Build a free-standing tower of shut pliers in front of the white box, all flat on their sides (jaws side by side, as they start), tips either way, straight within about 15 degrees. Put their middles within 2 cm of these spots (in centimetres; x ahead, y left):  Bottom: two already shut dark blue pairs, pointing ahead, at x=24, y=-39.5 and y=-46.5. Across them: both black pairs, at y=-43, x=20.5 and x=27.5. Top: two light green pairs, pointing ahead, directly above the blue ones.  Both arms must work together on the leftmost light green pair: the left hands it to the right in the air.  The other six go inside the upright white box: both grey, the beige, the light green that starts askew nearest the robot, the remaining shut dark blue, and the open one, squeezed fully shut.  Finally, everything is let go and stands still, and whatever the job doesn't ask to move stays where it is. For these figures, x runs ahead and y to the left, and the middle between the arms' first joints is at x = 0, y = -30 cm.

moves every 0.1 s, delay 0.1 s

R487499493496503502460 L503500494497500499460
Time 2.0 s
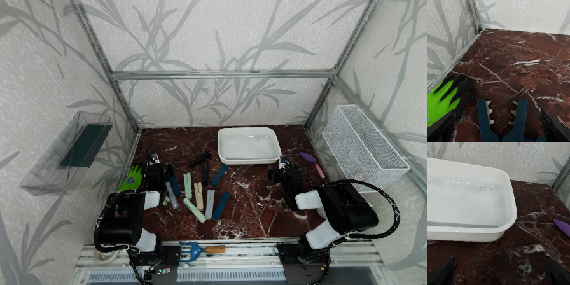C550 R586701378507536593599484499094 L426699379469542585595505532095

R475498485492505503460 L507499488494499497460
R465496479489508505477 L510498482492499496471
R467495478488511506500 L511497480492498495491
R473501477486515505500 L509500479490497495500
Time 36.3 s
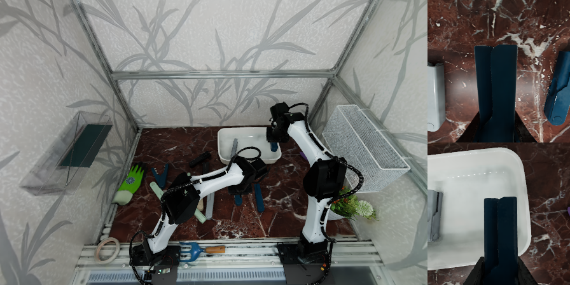C550 R577679404504591541600499492030 L529702342498599516600501504031

R505527533500492501500 L528510497501503499500
R501528529500494501500 L520512498
R495528525501495501500 L515511503501501498500
R493528525501497502500 L513512505
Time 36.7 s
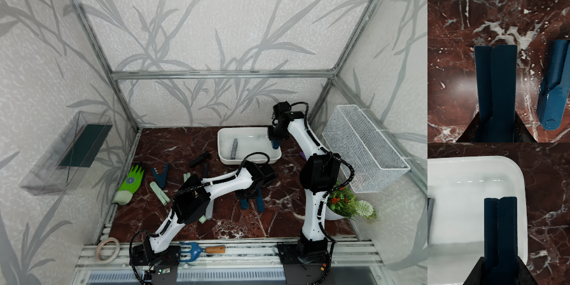C550 R580684410503592540600498496030 L534707339497599515600503501031

R492528524501497502500 L512513505502500498500
R493526522 L511512504
R493523520 L509511503
R493521519 L507511502
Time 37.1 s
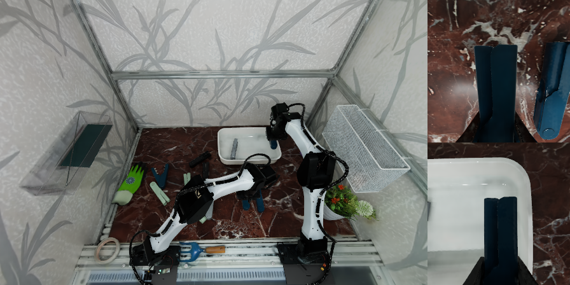C550 R580689414502592539600498498030 L537710340499599516600501501031

R493520518 L506511502501501499500
R494521518 L506511502
R494522517 L506511502
R494520516 L506509502
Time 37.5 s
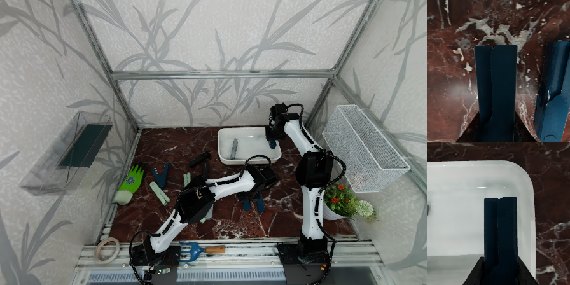C550 R579691416502592540600498498030 L537713340499599516600501500031

R494518513 L505507502
R494516512 L504505502
R494515512 L503504502
R495515511 L503503502
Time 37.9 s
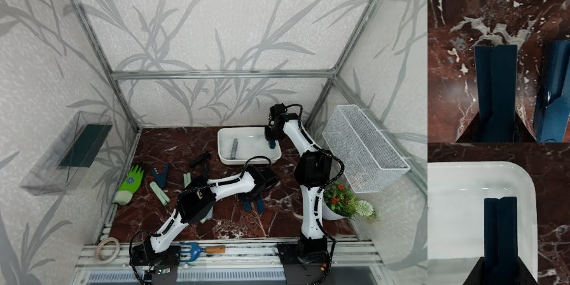C550 R579692417502592540600498498030 L538714340500599516600500500031

R495515511 L503503502
R496514508 L503503502
R497509505 L503501502
R498502504 L503498502
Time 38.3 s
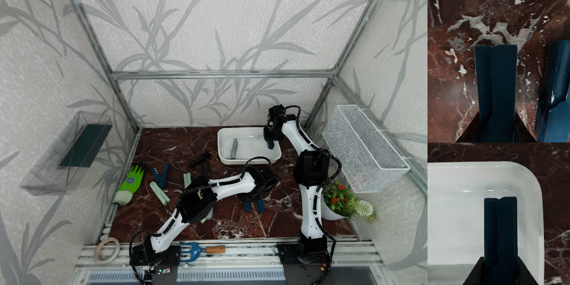C550 R579696419501592539600499499030 L538716340499599516600501500031

R499497503 L503496502
R499497501 L503496502
L503496501
R500502498 L502497501
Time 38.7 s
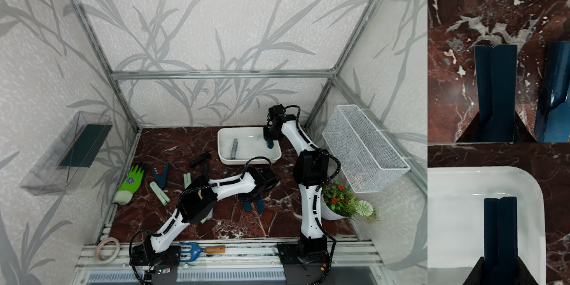C550 R578695420501591541600500499030 L539715340499599516600501500031

R500502498
R500502498
R500501498
R500501498
R500502498
R500501498
R500501498
R500516498 L500502500
R500530497 L500505500
R500541498 L500508500
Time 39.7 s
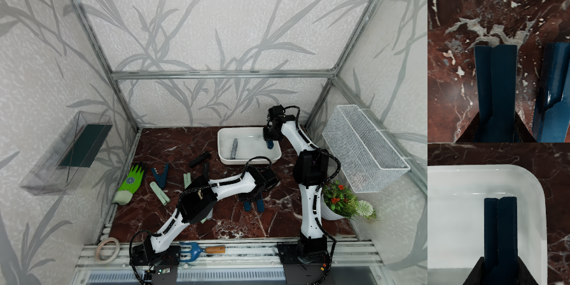C550 R578699419501592540600500499030 L539715340500599517600500500031

R500537503 L499511499
R499526510506500501500 L497513499
R498523512507500501500 L495515498
R499519511506500501500 L494516497
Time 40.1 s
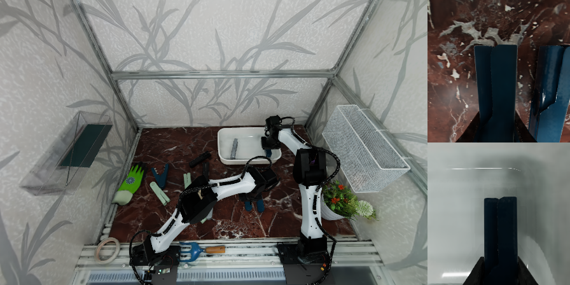C550 R579713417501593537600499499030 L540716341502598518600498500031

R499519509505500500500 L494516497499500503500
R499514507503501500500 L494514497499500503500
R500509506 L495512498499500503500
R499505504501500500515 L494512497498500503524
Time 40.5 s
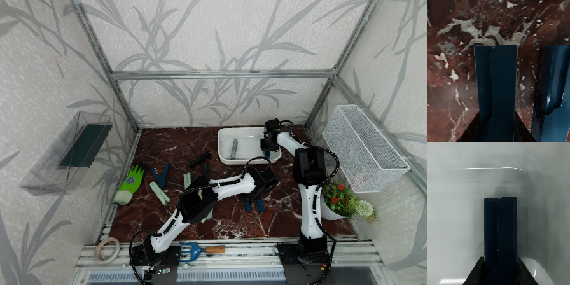C550 R578717418501592540600500499030 L540717341501598518600499500031

R499503503501500500515 L494512497498500503524
R499502503501500500509 L494511497498500503514
R499503502 L494510497498500503500
R499503501 L495507497
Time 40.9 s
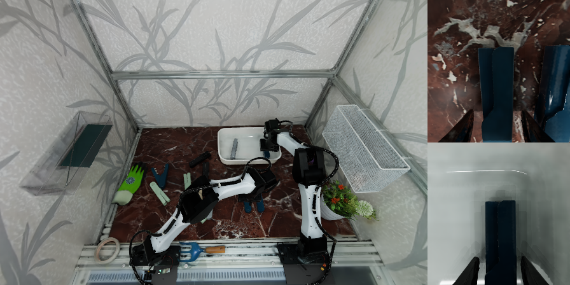C550 R578717419501591541600500499044 L540718341501598517600499500054

R499503500 L497504498
R500488499 L498487499
R500472499 L499472499
R495449496500500500506 L498451500500500500537
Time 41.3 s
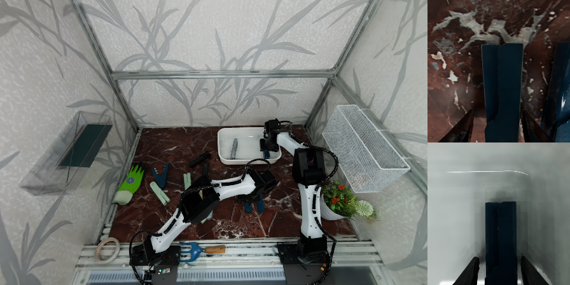C550 R578717419501592540600500499044 L538719340499599516600502500054

R491431494501500500506 L498433502501500498537
R482433485 L483440505502499499519
R477438476500500500500 L467451508503498500500
R475443471 L456460510504497500500
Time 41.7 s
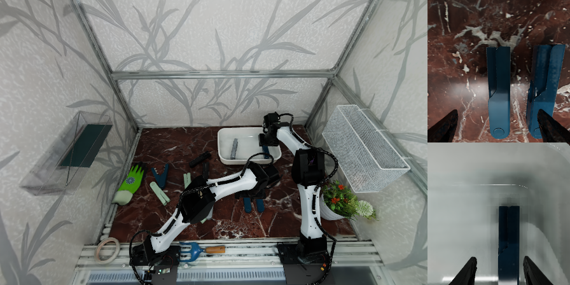C550 R574706418500592540600500501050 L538708340499599517600501499090

R484453478 L464469512505497499500
R483461478501503500500 L466474515506497498500
R481466476502503500500 L468479515507497498500
R475467472502503500500 L463480517508497497500
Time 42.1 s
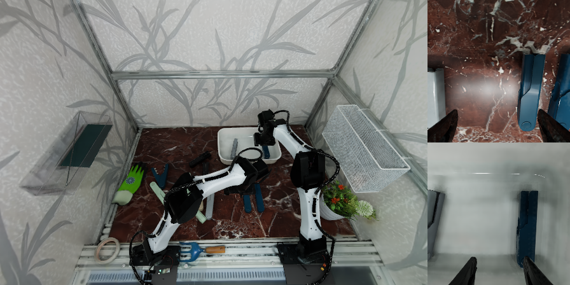C550 R565698412499593537600500503050 L525703343495598518600505502090

R479470475502502500500 L473478517508498496500
R478474475502502500500 L473477519509498495500
R480479474502503500500 L472479520509498495500
R477482469501504499500 L465482519509498496500
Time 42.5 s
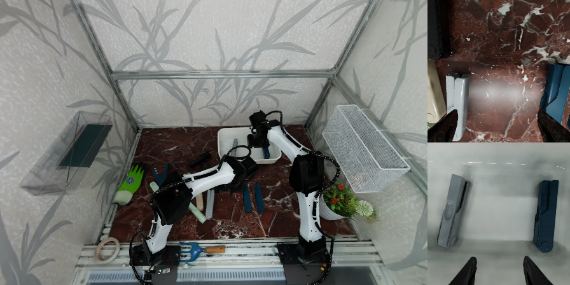C550 R555695405498593537600500505050 L514702346493597521600506505090

R482480476502504500500 L473482518508498496500
R479478477503503500500 L474481519509498496500
R480479476503504500500 L472482518509498496500
R477480472503504500500 L465483519510498496500
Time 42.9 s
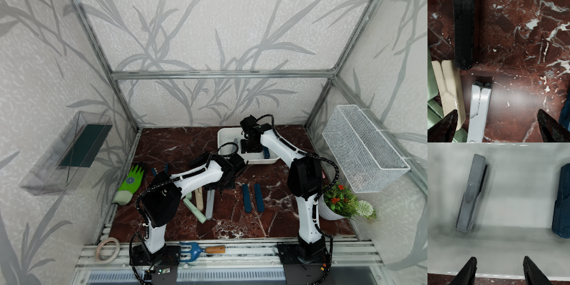C550 R545695398498594535600500507050 L504701350492597525600506508090

R483480476503504500500 L471482518509498496500
R481480476502503500500 L472482519510498496500
R482480476502504500500 L472483520510499496500
R478481473502504500500 L465485519510498497500
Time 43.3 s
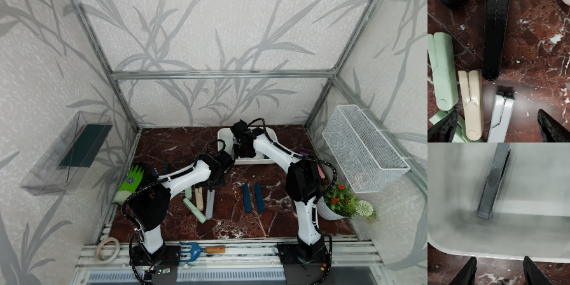C550 R535695390498594535600499508050 L492701353491596528599506511090

R483480477502504500500 L472483518509498497500
R482480476502503500500 L473482519510499497500
R483479476503504500500 L471483519510499497500
R479479474503504500500 L464485519510499498500
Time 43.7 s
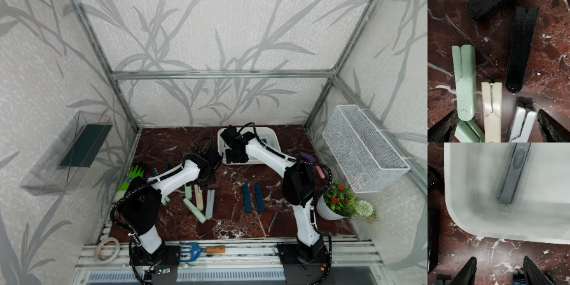C550 R526696383498594533600499509050 L482700357490594531599505514090

R483478479503504501500 L471484518510498498500
R481478479503504501500 L473483518510499498500
R480478481503504501500 L472484519511500498500
R476479479503504500500 L466484520511499498500
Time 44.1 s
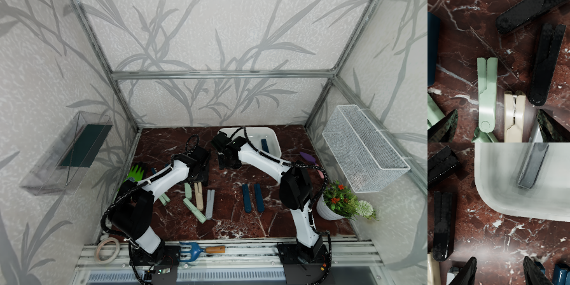C550 R516695375497594533599499510050 L470700361489593535598506517090

R482484482502504500500 L472484518510499497500
R482492480501504498500 L474483520511500497500
R483498479500504497500 L473484520511500497500
R478498477500504497500 L467484520511500497500
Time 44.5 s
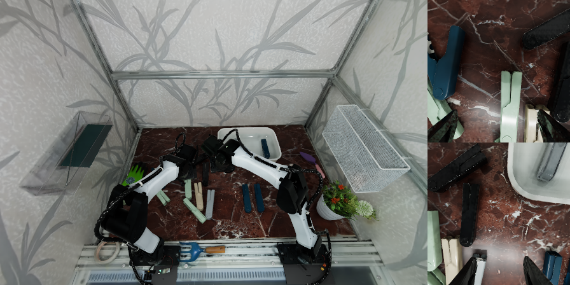C550 R506691368495594535599502511050 L459700365486591538598506520090

R483496481500503497500 L474483519510500497500
R482496480500503498500 L476483519511501497500
R483497481500504497500 L474484520511501497500
R479499478500504497500 L469485521512501497500
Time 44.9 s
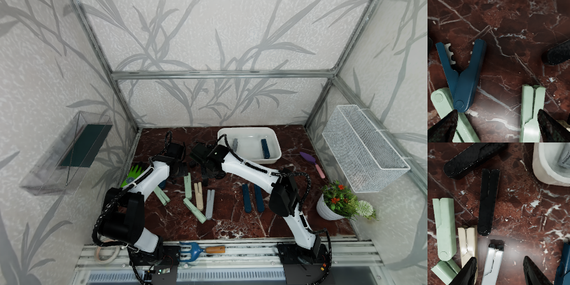C550 R496691361494594533599502512050 L448700368485590541597506524090

R485499482500504497500 L474484519511500498500
R486506480500503496500 L476485521512501498500
R487510482500504496500 L473486522513501498500
R484513483501504497500 L469488523513501498500
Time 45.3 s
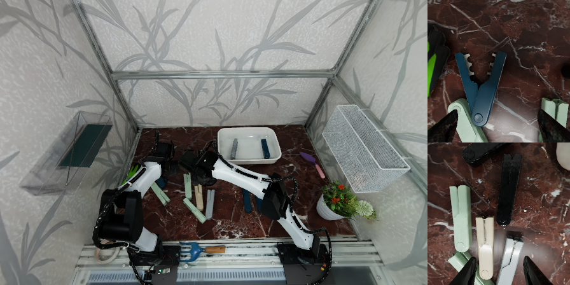C550 R486694353494594532599501513050 L436700372484588544596504526090

R488511485501504497500 L473488521512500499500
R494513490501503497500 L486495519510502499500
R500512497502504498500 L495502517509503499500
R503513502503504499500 L497508514507503498500
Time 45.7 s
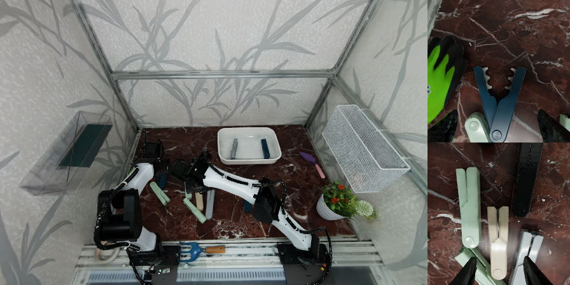C550 R481699348495595531599501513050 L428701374483586548596503529090

R504515503502504498500 L497505513507502498500
R503511502503503499500 L496500515508501498500
R500505502503502500500 L497496515509501499500
R502507501503502499500 L497496514508501499500
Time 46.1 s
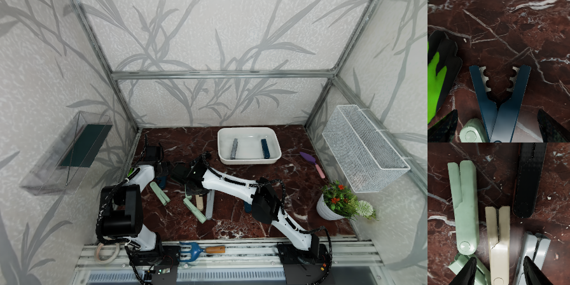C550 R481705348496595531599500512050 L428706375484586548596503527090

R502504501503502499500 L497496512508500499500
R503505501502502498500 L497496512508500498500
R504506501502502498500 L497497512507500498500
R505505502502503498500 L497495512507500498500
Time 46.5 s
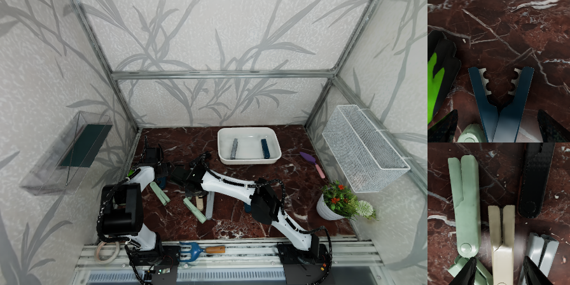C550 R479707347495595531599501512050 L427709375484586549596503527090

R506504502502503497500 L498493512507501499500
R506502502502502497500 L500490511507501499500
R506501502502502497500 L500489511507501499500
R506500502502502497500 L500490510506500498500
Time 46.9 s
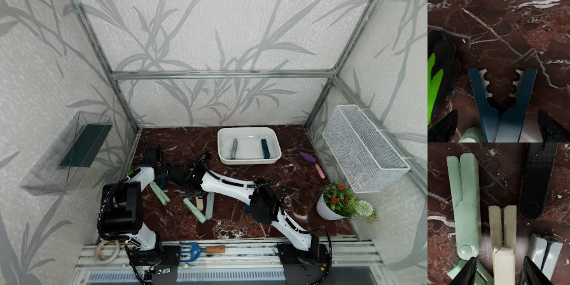C550 R479708347495595531599501512050 L426710376484585550596503527090

R506500502502502497500 L500490510506500498500
R506500501502502498500 L500490508505500499500
R504500501 L500492507504500499500
R504500500 L500493505503500499500
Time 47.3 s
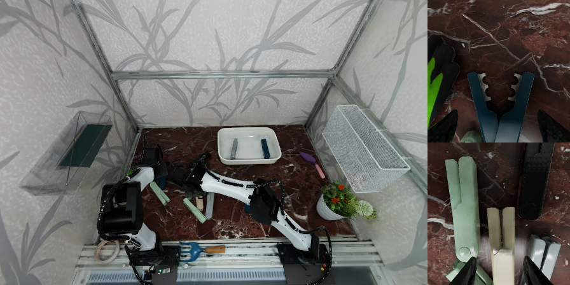C550 R480708348497594533599500510050 L426709377485584552596501527090

R502498500 L500494504
R501498500 L499494503
R501498500 L499495502
R500497500 L499495502
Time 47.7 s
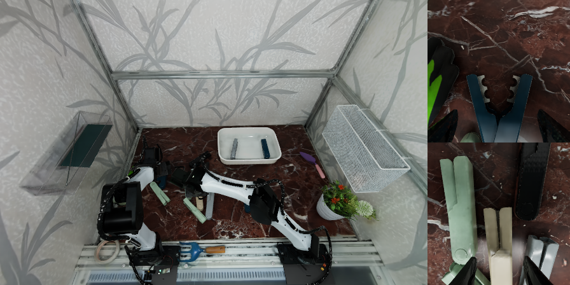C550 R480709348498594534600499510050 L427709378486584553596500527090

R500497500 L500495502
R499496500 L500495502
R499496500 L500496502
R499496500 L500497501
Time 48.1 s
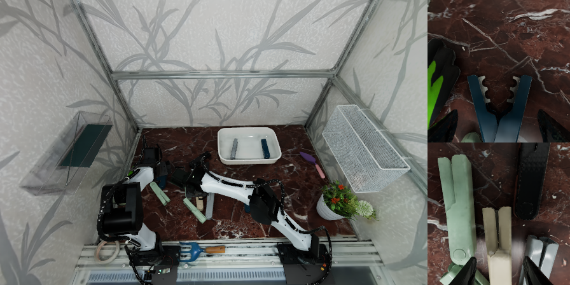C550 R481709348498594533600499510050 L426708378485583553596500527090

R499496500
R499496500
R499497500
R499497500
R499504499500497500500 L501510501
R499511499500494500500 L502520503
R499520499500495500500 L501529503
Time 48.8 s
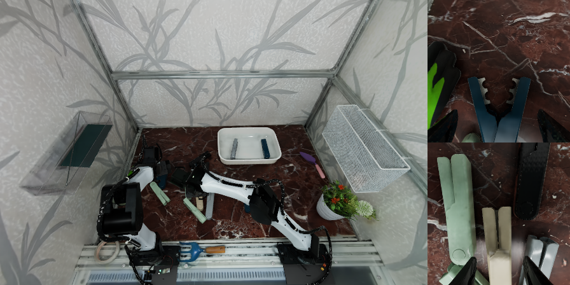C550 R481711347499594533599498510050 L426707379485582555596499527090

R497523499500495501500 L501538500
R494519501500497503500 L501540496
R494519501500497503500 L501535495
R496513501500498502500 L500524497
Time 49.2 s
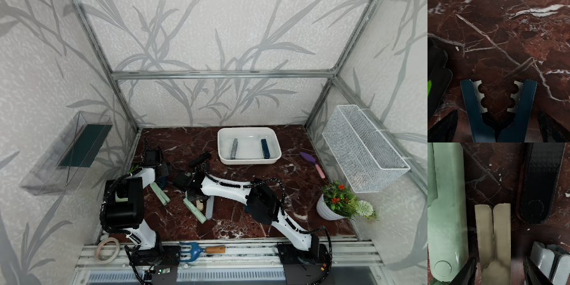C550 R482717347499594533599497512050 L426714380486583554596499527090

R495508501 L500518497
R495504501500498502495 L501515496499500501495
R497504500499498501495 L501516494498500501495
R499504499499498500494 L501517492496500501494
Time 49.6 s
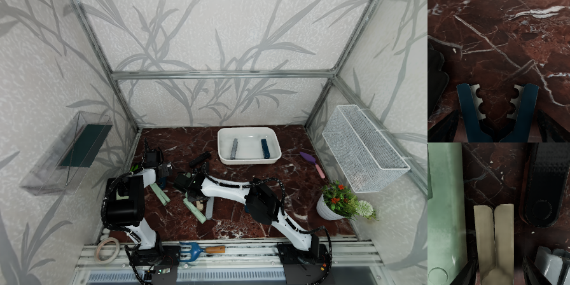C550 R481718347497594534599498513047 L426715381485581557596499527087

R500504499499498500494 L500517491496500501494
R500504499499498500494 L500514493496500500494
R500503499499499500494 L500510494497500500494
R499501500499499500494 L500504498499500500494
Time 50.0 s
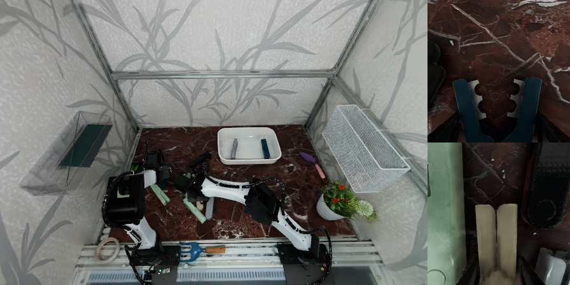C550 R481719347497594533599498514037 L426719379485583554596500527078

R500500500499500500494 L500501499500500500494
R500500500500500500494 L500501499500500500494
R500500501500500500494 L500500499500500500494
R500500501500500500494 L500500500500500500494
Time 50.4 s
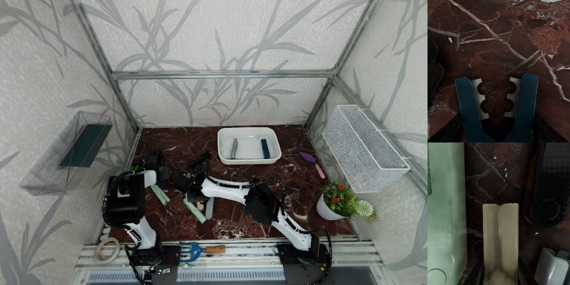C550 R481720347496594533599499515031 L426719379485583554596500527070

R500500501500500500495 L500500500500500500494
R500500500500500500495 L500500500500500500494
R499500500500500500507 L500500500500500500494
L500500500500500500494
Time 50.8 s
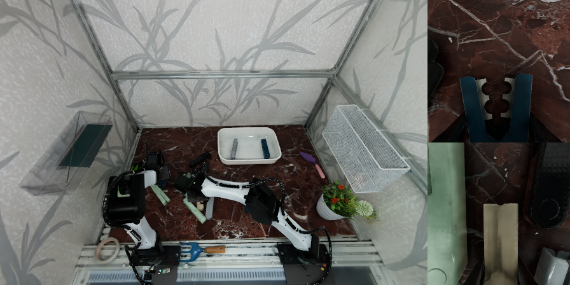C550 R481720347496594533599499515030 L426719379485583554596500527062

L500500500500500500494
L500500499499500500494
L500500499499500500494
L500500500499500500494
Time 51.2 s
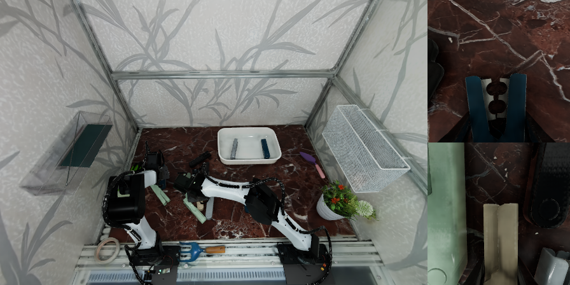C550 R481720347496594533599499515030 L426719379485583554596500527053

L500500500500500500494
L500500500500500500494
L500500500500500500494
L500500500500500500494
